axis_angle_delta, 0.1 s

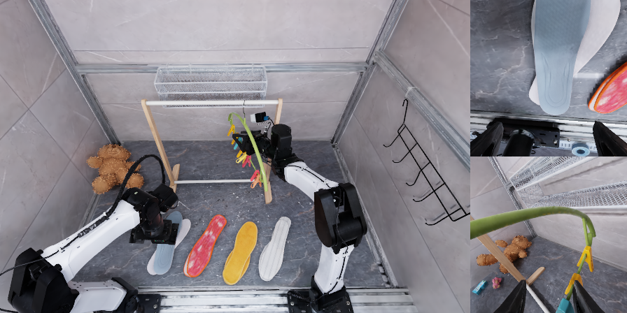R 506 -59 285, 64 76 -11, 69 -63 -36, 47. L 174 221 125, -1 10 -100, -2 -100 -10, 90. Camera -130 -33 895, 66 -1 -75, -2 -100 0

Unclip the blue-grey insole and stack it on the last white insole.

right position: -2.4 -0.7 1.5; rotation: 0.82 -0.55 0.17 2.7; gripper: 4.8
left position: 0.0 0.0 0.0; rotation: -0.47 0.61 0.63 0.1; gripper: 9.1
